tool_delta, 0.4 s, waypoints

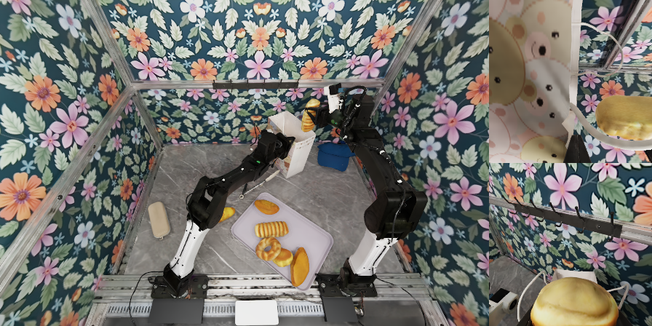R 265 470 664, -58 14 80, 81 3 58, 53. L 203 607 631, 74 8 67, 6 -100 6, 0. Camera 881, -1 77 63, 100 1 0

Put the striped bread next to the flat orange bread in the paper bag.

R516500511500507499496 L500495501502499500501
